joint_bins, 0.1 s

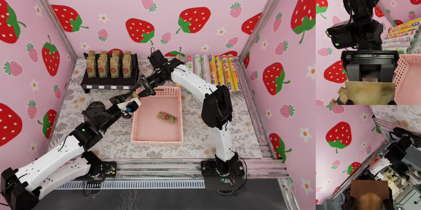R joints 39 122 113 -52 -70 74, 271 112 253, -45 84 -29, -52 -51 -69, 31. L joints -40 43 30 9 0 45, 242 100 284, 76 -65 -7, -50 -51 -70, 32. Camera -167 -3 889, 51 1 -86, -1 -100 -1

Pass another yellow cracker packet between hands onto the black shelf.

128 128 128 128 128 128 165 129 128 128 129 129 128 82
